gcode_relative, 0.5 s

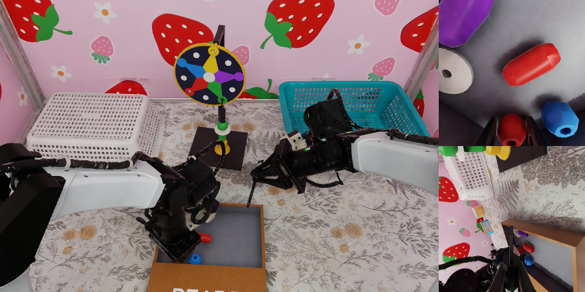R 347 -80 132, 18 79 -59, -29 -53 -80, 14. L 224 95 25, 0 0 -100, -71 -71 0, 34. Camera -119 0 714, 69 1 -73, 1 -100 0

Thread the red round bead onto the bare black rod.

T1 G91 G1 X0.0 Y0.0 Z0.0 A0.0 B0.0 C0.0 S0.0
T2 G91 G1 X0.9 Y0.2 Z3.4 A0.1 B-0.1 C-0.1 S19.4
